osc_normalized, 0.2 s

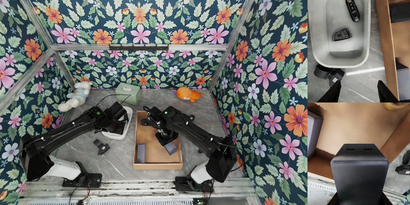R 168 -150 163, 1 -8 -100, 53 -85 7, 44. L 235 129 164, 32 -5 -94, -14 -99 0, 60. Camera -157 -83 882, 64 1 -77, 3 -100 1

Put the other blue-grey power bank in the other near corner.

[-0.052, -0.069, 0.002, -0.052, -0.035, -0.206, 1.00, 0.000, 0.000, 0.000, 0.000, 0.000, 0.000, -0.26]
